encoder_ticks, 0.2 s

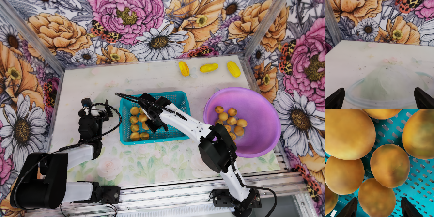R joints 48 132 110 -62 -1 5, 318 49 37, 7 9 -99, 68 -73 -2, 59. L joints 0 90 20 56 -13 -4, 392 339 116, 95 22 -23, 23 -97 1, 93. Camera 45 4 822, 42 2 -91, 2 -100 -1
2593,3551,3303,1348,2037,2106,59,2050,3072,2277,2687,1895,2003,93

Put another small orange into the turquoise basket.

2580,3502,3409,1200,2036,2096,60,2050,3072,2277,2687,1895,2003,93
